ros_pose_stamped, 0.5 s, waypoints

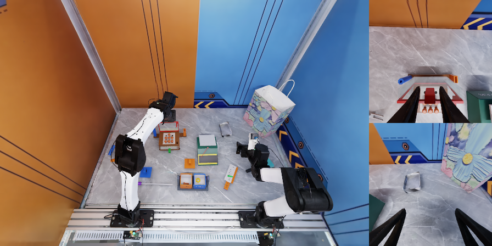R 376 -307 95, 92 -3 -40, -3 -100 1, 92. L 497 162 186, 54 3 -84, 4 -100 -1, 36. Camera -124 54 879, 64 1 -76, 1 -100 0
right_pose: {position: {x: 0.3762, y: -0.3074, z: 0.0950}, orientation: {x: 0.836, y: -0.010, z: 0.548, w: 0.010}}
right_gripper: {position: 0.0918}
left_pose: {position: {x: 0.4974, y: 0.1617, z: 0.1864}, orientation: {x: -0.959, y: -0.021, z: -0.282, w: 0.009}}
left_gripper: {position: 0.0359}

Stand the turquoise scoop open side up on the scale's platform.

right_pose: {position: {x: 0.3696, y: -0.3093, z: 0.0926}, orientation: {x: 0.845, y: -0.041, z: 0.533, w: 0.012}}
left_pose: {position: {x: 0.4928, y: 0.1599, z: 0.1962}, orientation: {x: -0.957, y: -0.022, z: -0.288, w: 0.009}}
left_gripper: {position: 0.0363}
